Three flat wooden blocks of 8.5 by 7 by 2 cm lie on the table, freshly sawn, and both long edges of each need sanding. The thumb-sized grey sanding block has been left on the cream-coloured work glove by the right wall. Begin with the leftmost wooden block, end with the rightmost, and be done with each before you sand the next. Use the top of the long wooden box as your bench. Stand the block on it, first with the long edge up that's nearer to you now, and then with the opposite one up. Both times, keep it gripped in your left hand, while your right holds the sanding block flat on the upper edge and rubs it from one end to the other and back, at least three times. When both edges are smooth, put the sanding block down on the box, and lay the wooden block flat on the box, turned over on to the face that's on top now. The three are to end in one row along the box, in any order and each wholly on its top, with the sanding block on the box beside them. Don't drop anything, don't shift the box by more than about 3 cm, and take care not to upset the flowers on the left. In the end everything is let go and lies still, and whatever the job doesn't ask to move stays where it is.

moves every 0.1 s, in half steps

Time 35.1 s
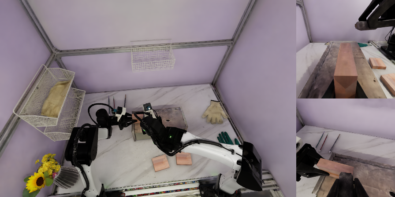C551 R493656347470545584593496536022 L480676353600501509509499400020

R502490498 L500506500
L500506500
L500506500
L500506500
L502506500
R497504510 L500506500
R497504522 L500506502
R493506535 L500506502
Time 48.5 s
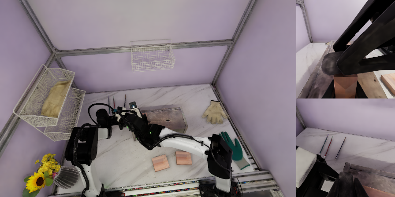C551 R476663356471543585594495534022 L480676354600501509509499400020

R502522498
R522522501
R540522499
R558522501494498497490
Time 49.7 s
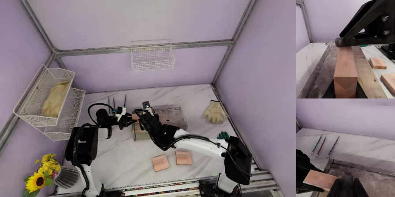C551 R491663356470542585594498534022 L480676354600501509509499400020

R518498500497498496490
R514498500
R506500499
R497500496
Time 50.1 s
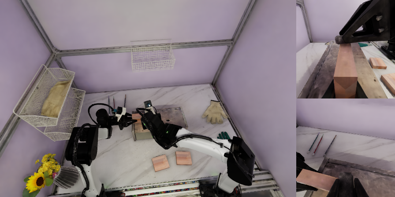C551 R494663357472544585594496533022 L480676354600501509509499400020

R493500495
R492500497
R492498497
R492498497
R492498497
R492500497
R494500497
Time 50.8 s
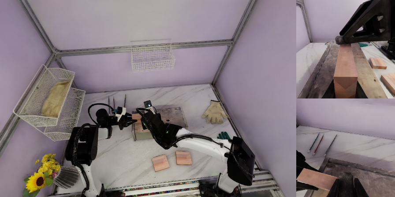C551 R493663357471544585594496534022 L480676354600501509509499400020

R496500498
R496500498
hold
R502492500
R506482501
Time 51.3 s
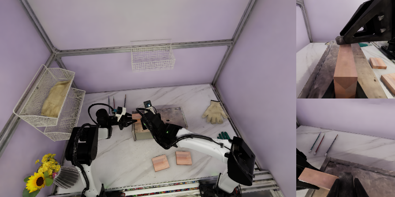C551 R493663356470545584594497535022 L480676354600501509509499400020

R518470502
R530458504
R553454509 L500494498492502499490
R571456511 L500486498488502500490
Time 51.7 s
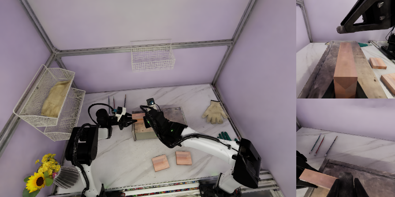C551 R498657357469544584594498535022 L480676354600501509509499400021

R556476507 L500468498482504500490
R530494502 L500450498476506499490
R504510501 L501426496470510498490
R498516500497498494490 L501400494468512498490
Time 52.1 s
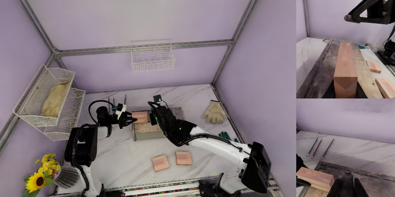C551 R504654358469543585594499534022 L480676355600501508508480402020

R500514500 L501404490436512496490
R500514500 L502406486410510495490
R500512502 L500418482386508494490
R500510502 L500428484372506492490
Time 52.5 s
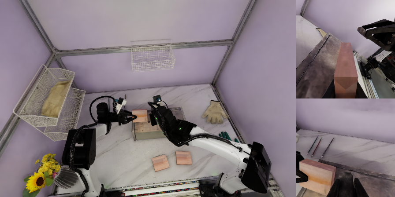C551 R504654358469544585594498535022 L480673355600502506506431428020

R500510502 L500430484366506491490
R498508502 L500428486366506491490
R500508502 L500424488366506491490
R500506502 L500420488366504489490
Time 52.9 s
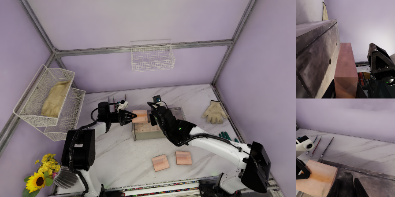C551 R504655358470544584594497535022 L480674355600503505503400499020

R500504502 L500420488366504489490
L500420486364504489490
L500418488364504489490
L501418490364502489490
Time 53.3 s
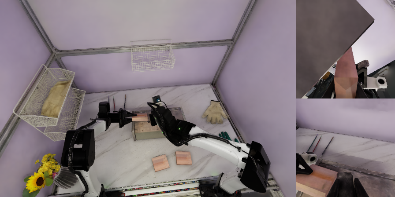C551 R503656358470545584594497535022 L480674355600503505499429570020

L501418490364502489490
L501418490364502489490
L501430490402502492490
L500452486436500494490
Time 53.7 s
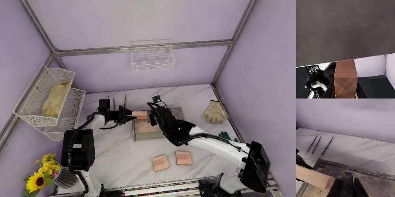C551 R503656358470545584594497535022 L480670356600504504497485599020

R490498501 L500490484458500497490
R478496499 L501510490470498500490
R460494497 L501514494486500500490
R448484495 L501510496
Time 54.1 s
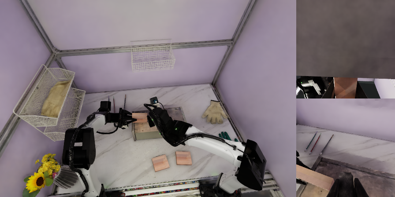C551 R500658357471546584593494536022 L480674354600505504496502600020

R450474496503502508490 L500512498
R468472498503504508490 L500514498
R482484500501504508490 L500512498
R488494502501504508490 L500508498497496506490
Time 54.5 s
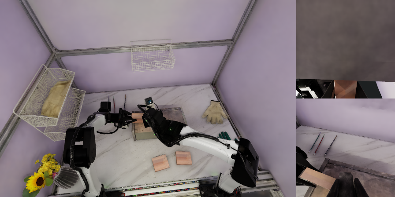C551 R495658357471546584593494536022 L479674354600502502498500600020

R488500500501504508490 L500508498497496506490
R486502500501502508490 L500508498495496505490
R486502500501502508490 L500508498495496507490
R486502500503502508490 L500508498495496507490
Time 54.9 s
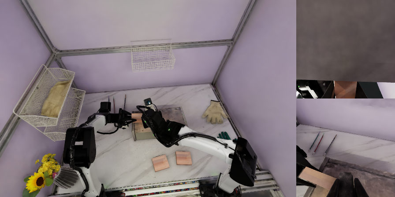C551 R494660357471546584593494535022 L479674354600501502498500600020

R486504500503502508490 L500508498495496507490
R488502500503502508490 L500508498495496507490
R490500501501502508490 L500508498495496507490
R494496501501502508490 L500508498495496507490
